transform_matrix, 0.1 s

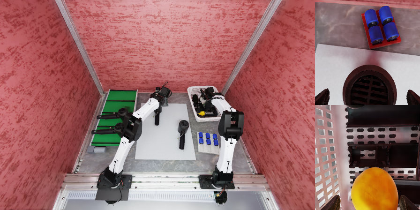R 488 -310 61, 23 2 -97, 6 -100 -1, 67. L 533 49 112, 62 10 -78, 13 -99 -2, 90. Camera -119 57 893, 63 0 -78, 0 -100 1
right matrix: 0.971 0.064 0.232 0.488 0.061 -0.998 0.023 -0.310 0.233 -0.009 -0.972 0.061; gripper: 0.067
left matrix: 0.777 0.127 0.616 0.533 0.086 -0.992 0.096 0.049 0.623 -0.022 -0.782 0.112; gripper: 0.090

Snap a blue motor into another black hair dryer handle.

right matrix: 0.973 0.053 0.224 0.475 0.050 -0.999 0.021 -0.313 0.224 -0.009 -0.974 0.113; gripper: 0.068
left gripper: 0.091
